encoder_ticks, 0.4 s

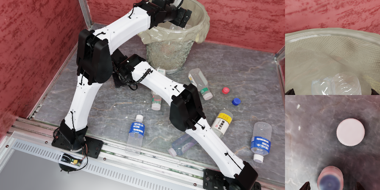R joints 59 158 152 -58 7 24, 331 215 24, 32 29 -90, 57 -82 -6, 49. L joints -27 129 128 -24 -3 2, 582 14 266, 82 -37 -44, -44 -90 -6, 83. Camera -120 2 701, 51 13 -85, 25 -97 0
2725,3847,3774,1383,2133,2322,49,1742,3520,3504,1773,2018,2076,83

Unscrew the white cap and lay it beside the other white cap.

2728,3778,3746,1345,2134,2325,49,1761,3459,3484,1733,2043,2080,82
